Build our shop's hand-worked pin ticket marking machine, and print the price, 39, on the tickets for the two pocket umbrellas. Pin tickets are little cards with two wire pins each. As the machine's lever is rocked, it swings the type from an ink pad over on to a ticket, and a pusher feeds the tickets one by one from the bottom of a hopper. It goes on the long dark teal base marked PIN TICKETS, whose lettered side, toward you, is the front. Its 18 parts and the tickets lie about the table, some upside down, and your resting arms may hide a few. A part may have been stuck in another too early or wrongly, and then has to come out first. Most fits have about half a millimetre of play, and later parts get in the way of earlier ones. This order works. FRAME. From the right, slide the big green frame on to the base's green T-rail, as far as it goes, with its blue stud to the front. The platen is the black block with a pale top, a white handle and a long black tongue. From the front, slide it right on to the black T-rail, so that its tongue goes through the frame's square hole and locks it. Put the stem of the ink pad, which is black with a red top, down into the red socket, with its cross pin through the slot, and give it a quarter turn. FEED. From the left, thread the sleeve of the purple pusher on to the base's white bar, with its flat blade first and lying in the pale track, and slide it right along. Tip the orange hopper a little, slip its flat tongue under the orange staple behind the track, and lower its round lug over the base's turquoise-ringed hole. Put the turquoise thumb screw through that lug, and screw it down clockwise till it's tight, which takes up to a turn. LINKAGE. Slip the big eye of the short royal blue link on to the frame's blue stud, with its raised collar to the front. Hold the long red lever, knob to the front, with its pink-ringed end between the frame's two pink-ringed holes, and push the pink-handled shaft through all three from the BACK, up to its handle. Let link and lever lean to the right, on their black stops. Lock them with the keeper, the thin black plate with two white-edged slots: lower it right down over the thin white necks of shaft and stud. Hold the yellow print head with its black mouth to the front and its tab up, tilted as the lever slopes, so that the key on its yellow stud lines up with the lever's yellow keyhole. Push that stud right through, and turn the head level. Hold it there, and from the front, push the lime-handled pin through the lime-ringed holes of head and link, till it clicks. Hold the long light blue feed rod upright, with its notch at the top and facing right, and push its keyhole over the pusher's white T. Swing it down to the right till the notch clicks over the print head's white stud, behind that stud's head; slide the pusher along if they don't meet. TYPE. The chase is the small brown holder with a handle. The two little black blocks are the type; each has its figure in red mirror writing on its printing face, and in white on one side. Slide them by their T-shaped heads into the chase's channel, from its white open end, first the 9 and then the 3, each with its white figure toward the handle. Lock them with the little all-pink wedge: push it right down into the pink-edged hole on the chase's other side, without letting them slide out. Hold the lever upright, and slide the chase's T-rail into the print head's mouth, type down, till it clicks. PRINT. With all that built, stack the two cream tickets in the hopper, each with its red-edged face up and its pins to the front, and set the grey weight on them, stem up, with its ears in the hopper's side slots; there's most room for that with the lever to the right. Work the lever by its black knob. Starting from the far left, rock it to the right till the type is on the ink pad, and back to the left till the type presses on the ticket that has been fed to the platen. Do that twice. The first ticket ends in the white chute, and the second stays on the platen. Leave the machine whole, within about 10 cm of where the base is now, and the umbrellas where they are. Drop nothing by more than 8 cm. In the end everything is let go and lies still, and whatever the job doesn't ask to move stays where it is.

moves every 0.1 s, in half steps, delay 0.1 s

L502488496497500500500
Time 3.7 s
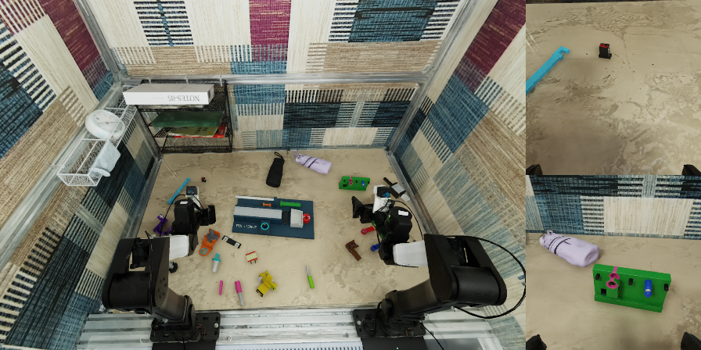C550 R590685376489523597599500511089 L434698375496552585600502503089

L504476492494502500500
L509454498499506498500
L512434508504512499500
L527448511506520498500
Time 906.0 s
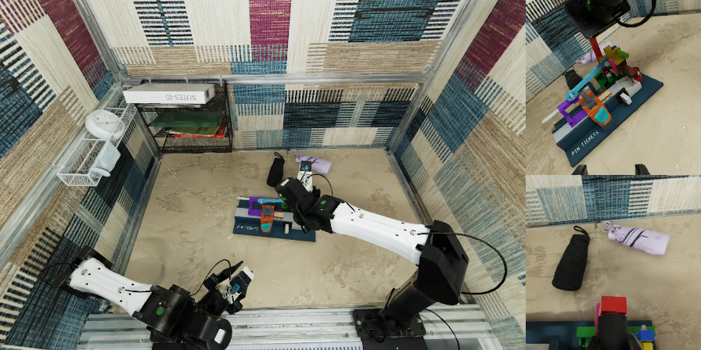C550 R531663372511549586599500488017 L484660304557528577568537436030

R566524494498494501500
R563530494501494504500
R554528493501494504500
R554540493500494503500
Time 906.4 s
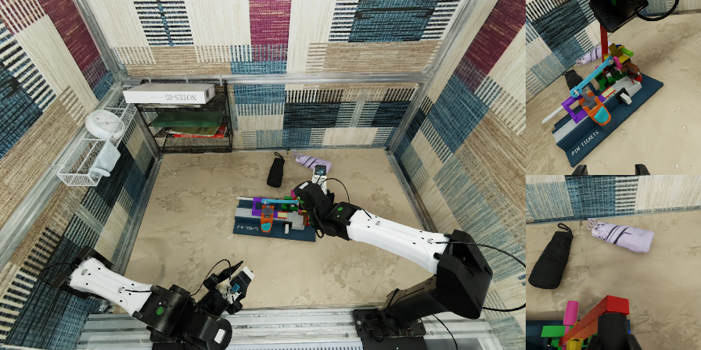C550 R543668371512550586599499487017 L484660304557528577568537436030

R543540495501494504500
R539538493501494507500
R533538496501494507500
R521528498502494509500
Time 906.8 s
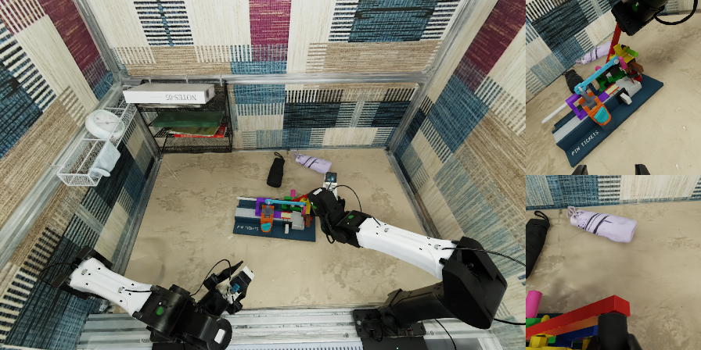C550 R550675370514551585599496486017 L484660304557528577568537436030

R512518498503494510500
R506512500503494510500
R503510500505492512500
R504512499505494512500
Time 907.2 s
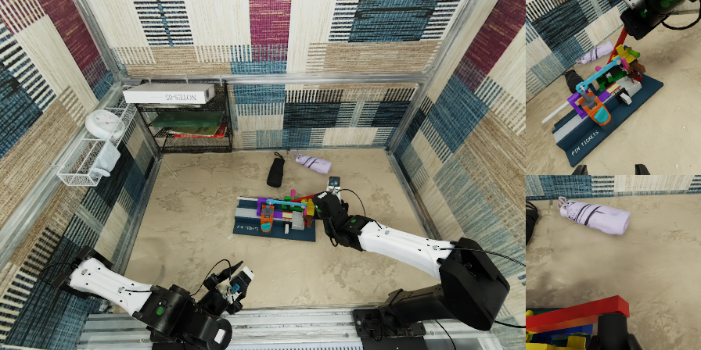C550 R553679369515552584599495486017 L484660304557528577568537436030

R504512499505494512500
R503508500505494509500
R502508499503494510500
R503510497503494510500
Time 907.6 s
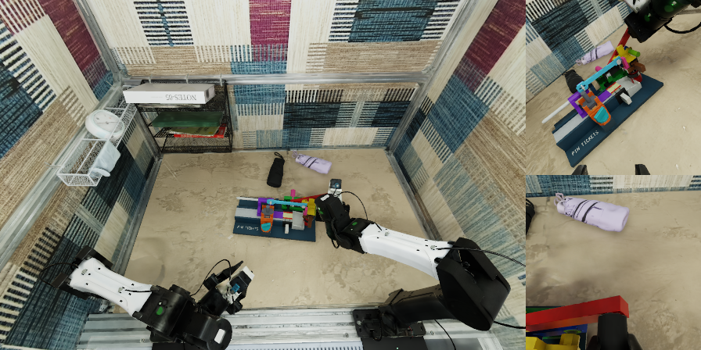C550 R555682369514551585599495486017 L484660304557528577568537436030

R505512496502494509500
R503508497502494509500
R500504497502496509500
R500502497501496507500
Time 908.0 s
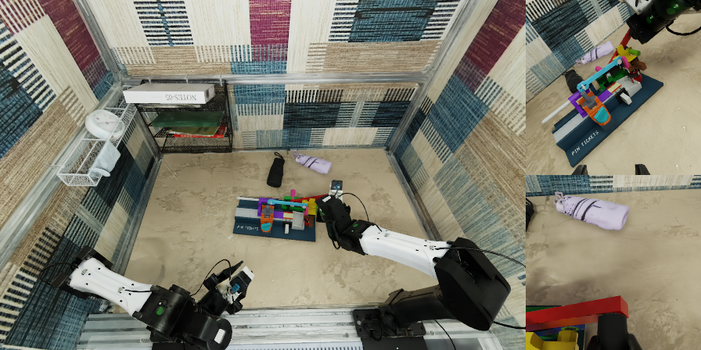C550 R555683369513551585599496486017 L484660304557528577568537436030

R500502497501496507500
R499502496501496507500
R500502497501496507500
R499502496502496506500
R499502496
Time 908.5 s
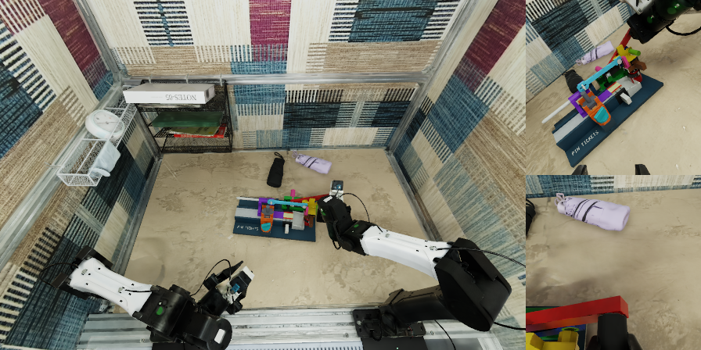C550 R555683369512551585599499487017 L484660304557528577568537436030

R499502496
R499504496
R500504497
R500504497
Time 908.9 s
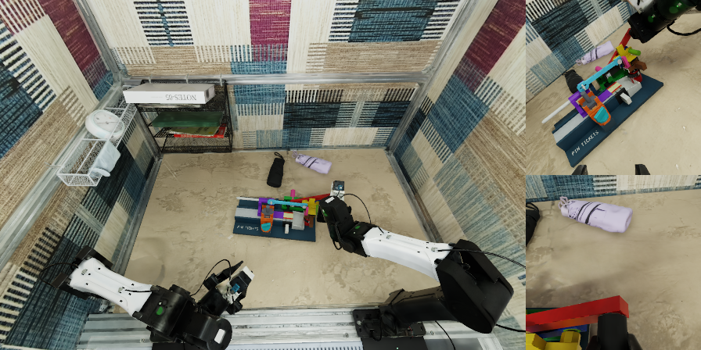C550 R555682369510550586599501488017 L484660304557528577568537436030

R502504496
R502504496
R502506496
R502506499
R502506499
R500500494493500495500
R497494490492502494500
R481468493492502494500
R463442497493502495500
